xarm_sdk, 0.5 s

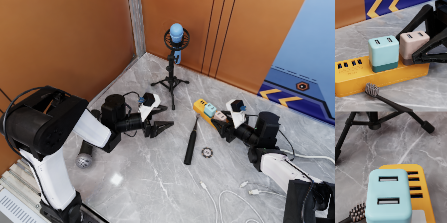R 529 75 58, 33 91 -26, 94 -35 -3, 53. L 404 226 109, 74 -65 -17, -65 -76 2, 66. Camera 42 7 709, 51 30 -80, 51 -86 0
right.set_servo_cartesian([529.3, 74.8, 57.8, -174.5, -74.6, 64.5])
right.set_gripper_position(487)
left.set_servo_cartesian([403.9, 226.4, 108.8, 171.7, -80.2, -32.6])
left.set_gripper_position(601)

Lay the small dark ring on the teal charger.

right.set_servo_cartesian([529.6, 73.7, 62.2, -174.4, -74.5, 64.7])
right.set_gripper_position(499)
left.set_servo_cartesian([405.0, 225.7, 107.0, 170.5, -79.2, -31.3])
left.set_gripper_position(602)
